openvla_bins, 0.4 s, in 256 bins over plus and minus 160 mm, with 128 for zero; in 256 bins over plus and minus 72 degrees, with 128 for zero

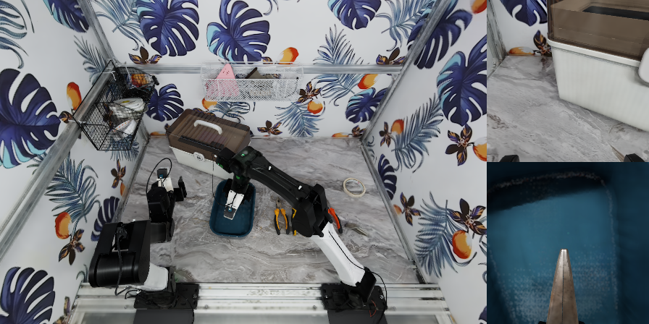R -32 157 874, -18 71 68, -94 -32 9, 18. L -280 70 904, -9 -61 79, 100 -7 6, 63. Camera 882, 1 -63 -78

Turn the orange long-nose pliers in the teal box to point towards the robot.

129 141 144 125 130 124 0 128 128 128 128 128 128 174
